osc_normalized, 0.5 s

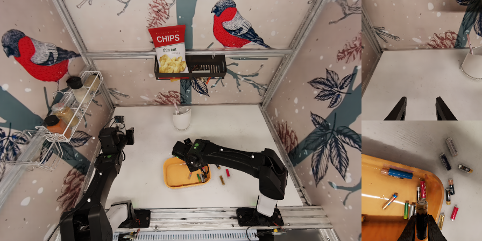R 227 -33 114, 34 -17 -92, 35 -89 29, 14. L 366 323 213, 92 -6 -39, -6 -100 1, 37. Camera -109 55 858, 63 0 -77, -1 -100 -1

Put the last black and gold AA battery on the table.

[0.107, -0.238, -0.002, 0.107, 0.049, 0.024, 0.84, 0.000, 0.000, 0.000, 0.000, 0.000, 0.000, 0.14]
